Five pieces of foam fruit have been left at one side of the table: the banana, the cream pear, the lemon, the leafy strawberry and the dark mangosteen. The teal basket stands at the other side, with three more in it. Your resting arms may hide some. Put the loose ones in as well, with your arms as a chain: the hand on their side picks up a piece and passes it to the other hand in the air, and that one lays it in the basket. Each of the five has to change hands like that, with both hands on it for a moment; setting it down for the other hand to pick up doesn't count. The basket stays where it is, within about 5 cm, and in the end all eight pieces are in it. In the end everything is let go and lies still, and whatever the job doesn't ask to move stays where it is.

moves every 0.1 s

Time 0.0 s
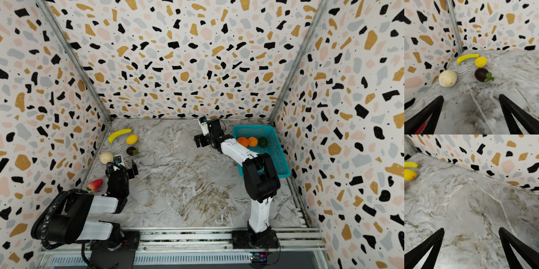C551 R500691399461566564587505548094 L397698359465524591594511533094

R499497496498500502500 L499497502499501500500
R499495492497499503500 L499494505498502500500
R497488483492498509500 L496489519492506499500
R495481476488496515500 L492483534488509499500
R494471468483494523500 L489483549481515498500
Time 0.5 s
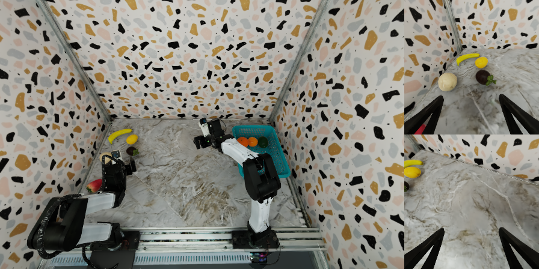C551 R499693396458569558586511549094 L394697363467529590594512531094

R494462464480493529500 L492494552472521498500
R492458461476492533500 L496508549464526498500
R489459458473491536500 L500519544460528497500
R486459454471489537500 L503524537459529496500
R485455452471489538500 L503524531460528496500
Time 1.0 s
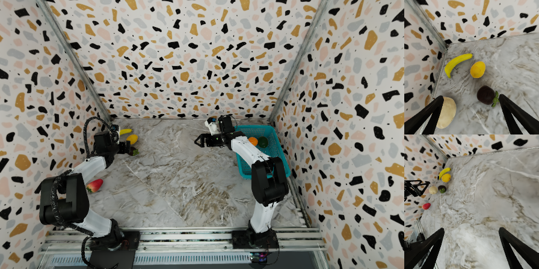C551 R499685385432564536573553543094 L388692387487558580599515505094

R485454453475489534500 L502521526462526496500
R487456455478490530500 L502519522465525496500
R490464463484492523500 L501519518468522495500
R493471471489494517500 L501519514471519495500
R496477481494495511500 L502523510474516496500
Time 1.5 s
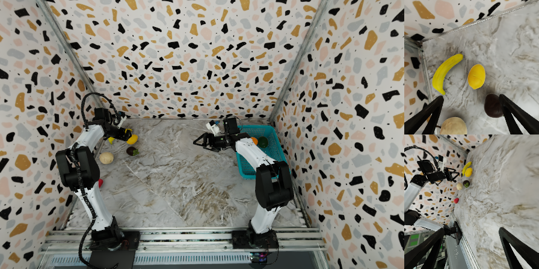C551 R495676372413546515549582529094 L385698407508585552596508473094

R497479488498496508500 L503524507477514496500
R498481492500497506500 L505524499482510496500
R499482494501498505500 L507521493487507496500
R500483494502498504500 L507513487491504496500
R500483495502498504500 L506503491495503497500
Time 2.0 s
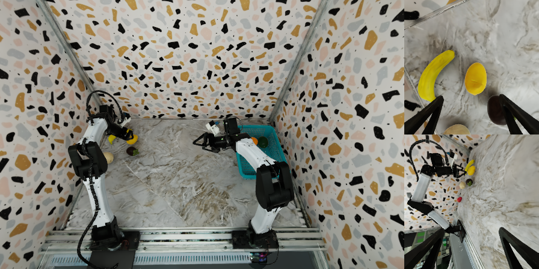C551 R495674371411544513546585528094 L385706409513592536593501464094

R500485495502498504500 L504498496498503498500
R500489497501499503500 L504497498499502498500
R500495499 L504497499
L503497500
L503497500
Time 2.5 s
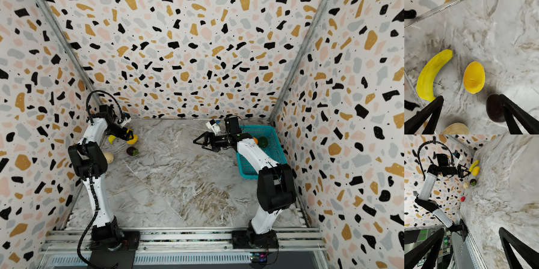C551 R495671369409541512542586529094 L386705409514593535593500463094

L502499500
L502502499
L501503498
L500502499
hold
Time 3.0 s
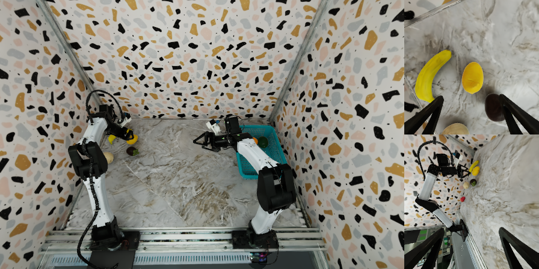C551 R495670369409540512542586529094 L386705408516593534592498462094

hold
L501506501500501500500
L503512502500502501500
L505525506501503501484
L507538510501505502484
L508544512501504502491
L509543515501503502500
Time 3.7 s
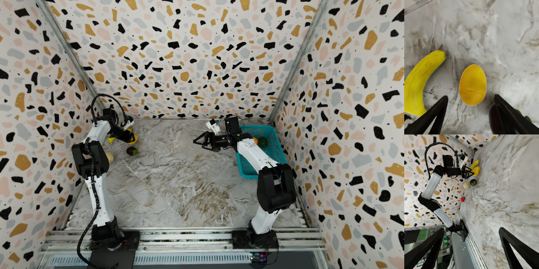C551 R495670369409540513542586530094 L387715410517593533591499459079

L507530513
L503518512
L500507508503500502500
L498503505
L499502504
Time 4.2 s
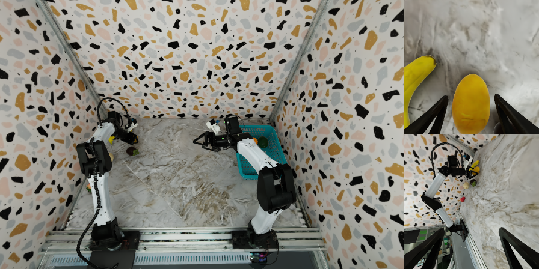C551 R495670369409540513542586530094 L389721413517592534590499457079

L499503502
L499503501500499501491
L499503501500499501491
L499504500500499501460
L499504500500499501460
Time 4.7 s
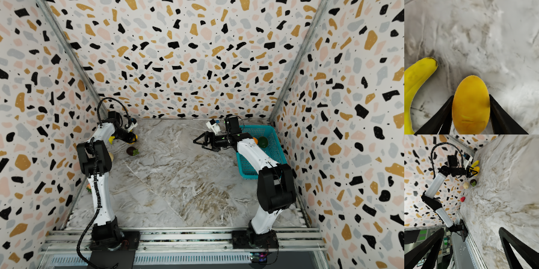C551 R495670369409540513542586530094 L389721413517592535590500457049

L500505499499499501460
L500503499499499501460
L499493498499499500460
L498483496499499500460
L507464488501503499490
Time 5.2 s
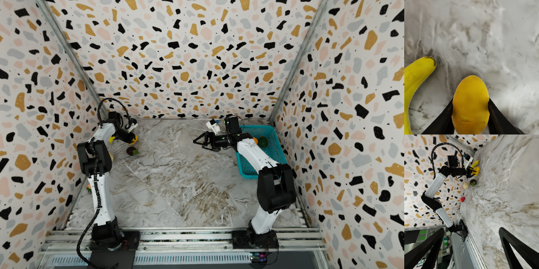C551 R495670370409541513542586529094 L389722413516593534590500457043

L516445480503506498490
L536433471508513495490
L555424467514520492490
L570426468520527489490
L575433473524531487490
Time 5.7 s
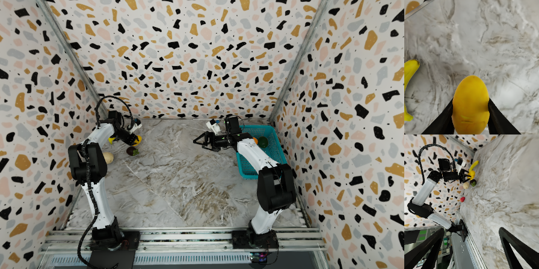C551 R495671370410541513543586529094 L405706399528589535581497442043

L577444474526534485490
L577449475527535483490
L578450475528537482490
L580448475530538482490
L582447474530539481490
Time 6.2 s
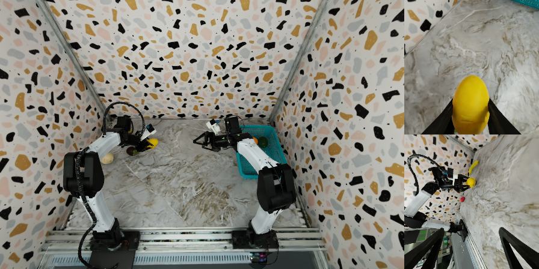C551 R495671370410541513543586529094 L430698388555575536554500416043

L582448472530538481490
L582449472529536481490
L581452470527534481490
L577454472524530483490
L572455474522526484490
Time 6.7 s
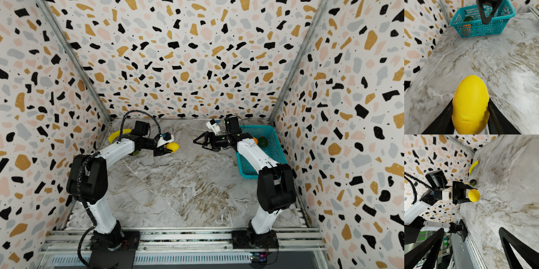C551 R495671370410541513543586529094 L462690377580555523516516403043

L561459480518520487490
L551464485514514489490
L536470492510508491490
L527475497507504493490
L515479501504502494490
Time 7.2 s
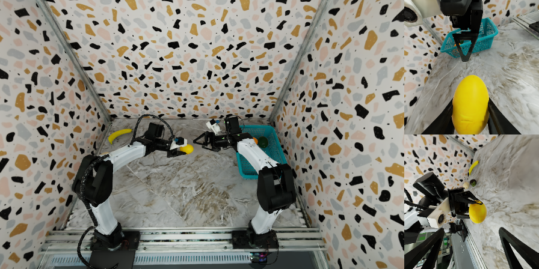C551 R495671370410541513543586529094 L483684370588545514500530404043

L507483502503501495490
L502485504503500496490
L502485503502500496490
L502486503502500497490
L501487502502500497490
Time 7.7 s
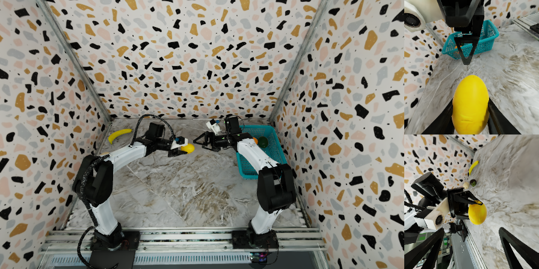C551 R495671370410541513543586529094 L484683371589544515501530405043

L501487502502501497490
L501488501502501497490
L502489500502501498490
L502490500502501498490
L501491500
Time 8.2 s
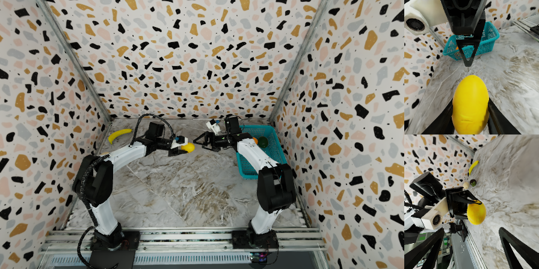C551 R495671370410541513543586529094 L484681371589543515501531405043

L501493500
L500495499
L500496499
L500497499
L500497499
L499497500
L499497500
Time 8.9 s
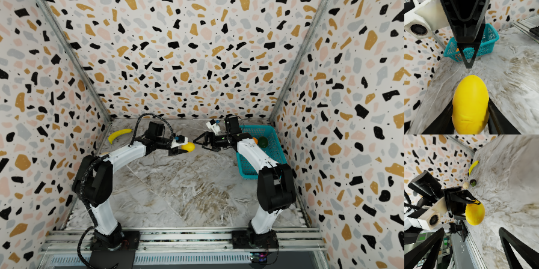C551 R495671370410541513543586529094 L485680371590542515501531405043

hold
hold
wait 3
R495503500
R491506501
R480514503
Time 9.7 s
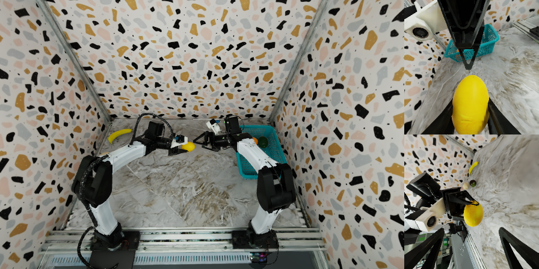C551 R494671371410541514543585529094 L485680371590542515501532405043

R470521504
R462523503
R460519505
R471510506
R481503506503502501500
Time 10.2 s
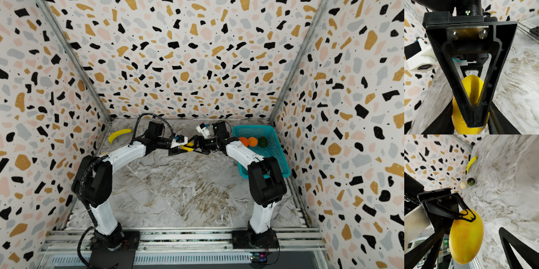C551 R482680371410542511543586528094 L485680371590542515501532405043

R490497505503502501500
R494496503
R495498501
R495498499
R494498499501499500482
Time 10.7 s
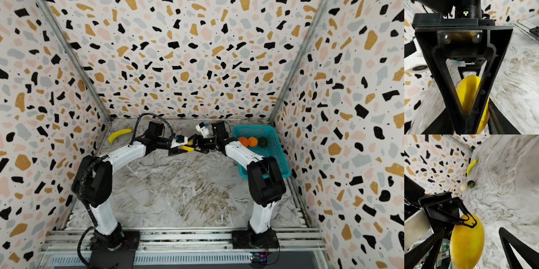C551 R482680373410541514544585528090 L485680371590542515501532405043

R494499498501499500482
R495499499501499500460
R496498500501500501460
R498498501501500501460
R499499502501500500460
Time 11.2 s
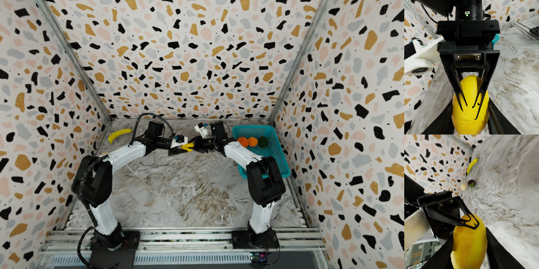C551 R480680372410541513543585529042 L484680371590542515501532405043

R499499501501500500460
R498499501501500500460
R498499501501500500460
R498499501
R498499501 L500501500500500500534
L499500500500500500534
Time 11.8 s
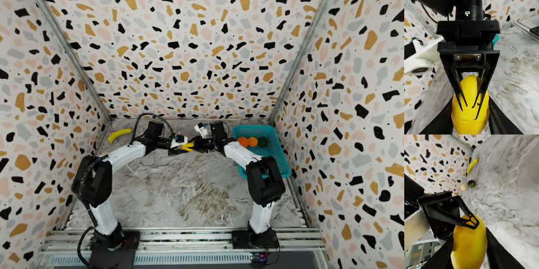C551 R480680372410541514544585529042 L484680371590542515501532405061

R505498500 L491496498500500500533
R512496498 L482493497500500500506
R526492497 L460493500498497501512
R537490493500500499490 L440496505496493502510
R553488492499501495490 L424506511492487503509
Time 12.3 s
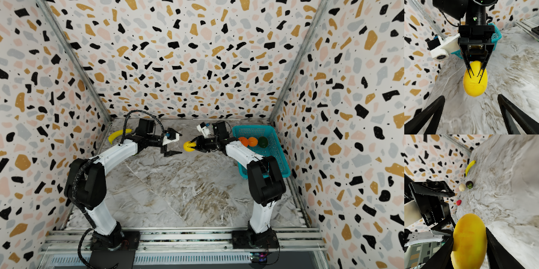C551 R483681374411542515545585529042 L475676373589541519505533406089

R562485489498501492490 L418515511489484504500
R565485487498500488490 L417522510485481506500
R566485488497500486490 L417526509483478506500
R568487488497501482490 L418527510481475507500
R571492487495502478490 L417526513481472508500
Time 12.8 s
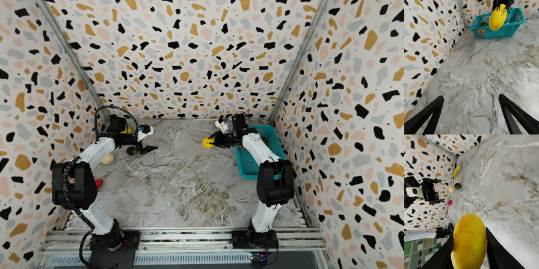C551 R510677378420557521561575525042 L438679382577550539534520408093

R572497486494503475490 L415525517480470509500
R573502486492504474490 L413525520480468509500
R574510486489505473490 L412531521478466509500
R574516487487506472490 L411541520475465508500
R575517488487506472490 L411545519473465507500
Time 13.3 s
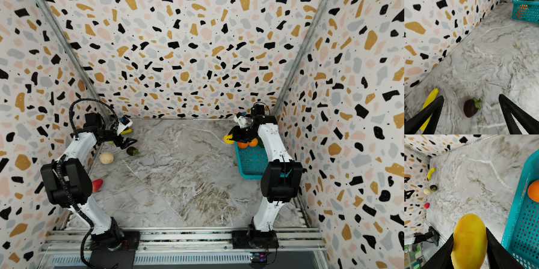C551 R537675382445578528583552517042 L404681392552564557566512426093

R574516488487506473490 L410544519474464506500
R574516490488505475490 L410543519476466506500
R574517490489505476490 L410544517477467506500
R567521491489505480490 L412546517478470505500
R560523491490504483490 L415548515479472504500
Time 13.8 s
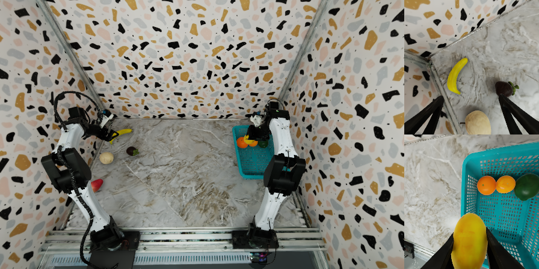C551 R564680386473592528596526506042 L370688404524577559588508454093

R540526492491502487490 L430549511481478503500
R524528492492501490490 L445550507483482501500
R511523492494500494490 L470548501485488500500
R505521491494500497490 L486545499487492499500
R502516490494500499490 L495538495489495499500
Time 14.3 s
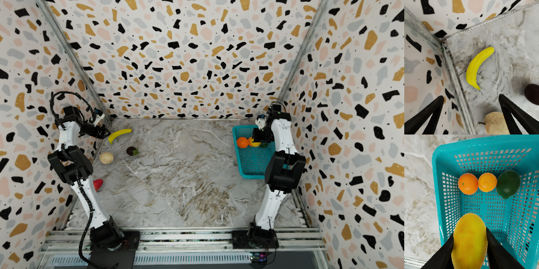C551 R573687387484595525599515502042 L354697409513583555594506468093

R500512490495499500490 L495530496492496499500
R499509488495499501490 L495525495493497500500
R498508487494499501490 L496524496493497500500
R498507486494499501490 L497524496493497500500
R498507486494499501490 L496524496493497500500
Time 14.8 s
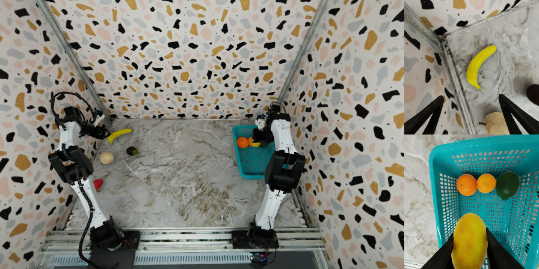C551 R573688388486596526599514502042 L353698409512584553595506469093

R498506486494499501490 L497523495494497499500
R498503488495500501490 L498517496495498499500
R499501492497500501490 L499508497
R500500495 L500502498
R500499497
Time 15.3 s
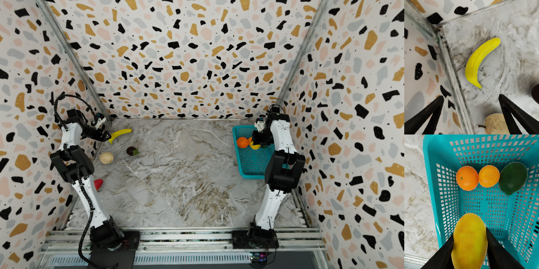C551 R573690384484597520599515502041 L352704408512587548596503471093

R500498499
R501498500
R501498501
R501497501
R500497501
R500498501
R500498501
R500498501
R500498501
R500498501
R499503503 L501504503500500500494
R498509505 L502508505500500500494
R497524510501499500490 L502518512500497500474
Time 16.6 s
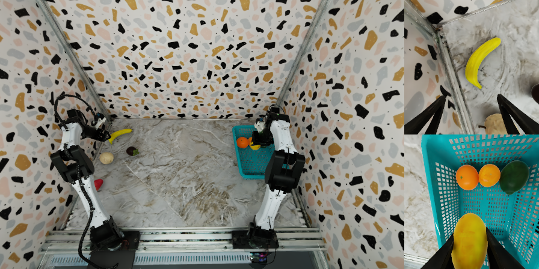C551 R573691384484597520599515502041 L352704408512587548596503471088

R496538516 L503527518501495500477
R493552521501498500490 L504534524501494501482
R491563525 L503538527501494501493
R490562523 L501535525501495502500
R491554521 L498528523502496502500
